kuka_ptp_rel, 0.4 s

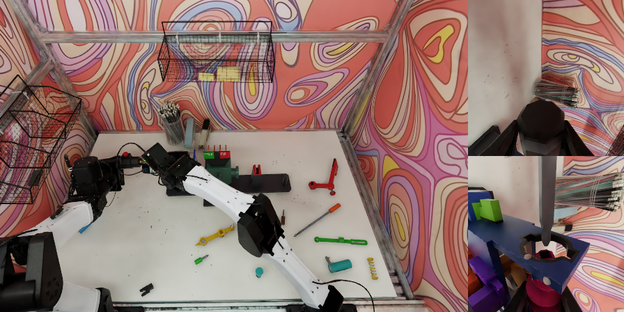R joints 53 144 141 -49 39 -53, 450 115 162, 80 0 -60, 60 2 80, 31. L joints 6 83 44 15 5 -88, 436 335 164, 91 0 -42, 42 2 91, 45. Camera -129 -56 880, 64 0 -77, -1 -100 0

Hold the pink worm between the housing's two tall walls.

R: GRIP(18.3)
L: PTP_REL {A1 -0.84, A2 -0.16, A3 -0.66, A4 1.00, A5 -0.65, A6 -1.01}
L: GRIP(31.0)
